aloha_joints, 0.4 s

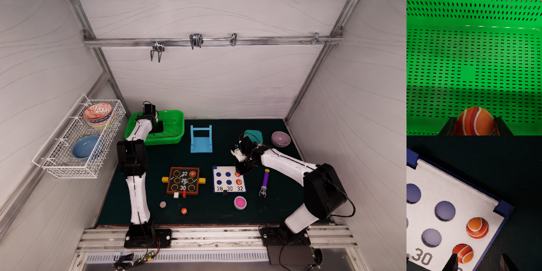R joints 29 92 62 -43 0 0, 300 -143 90, 24 13 -96, 48 -88 0, 41. L joints 3 132 115 -40 -2 -3, 577 345 111, 54 7 -84, 12 -99 -1, 33. Camera -129 57 874, 65 0 -76, -1 -100 -1
[0.055, 2.303, 2.005, -0.704, -0.042, -0.044, 0.35, 0.502, 1.614, 1.086, -0.759, 0.002, 0.000, 0.44]

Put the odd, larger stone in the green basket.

[0.090, 2.522, 2.205, -0.638, -0.005, 0.001, 0.31, 0.502, 1.614, 1.086, -0.759, 0.002, 0.000, 0.44]
